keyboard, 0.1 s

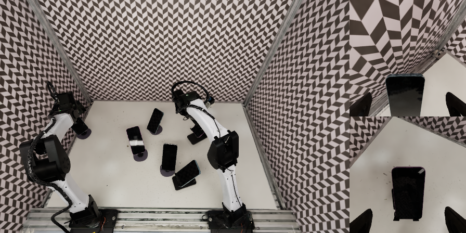R 154 666 530, 57 75 34, 51 1 -86, 97. L -573 676 570, -61 58 54, 66 -2 76, 95. Camera 869, 1 78 63, 100 -1 0

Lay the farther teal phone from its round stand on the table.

L> d13 r1 s1 e2
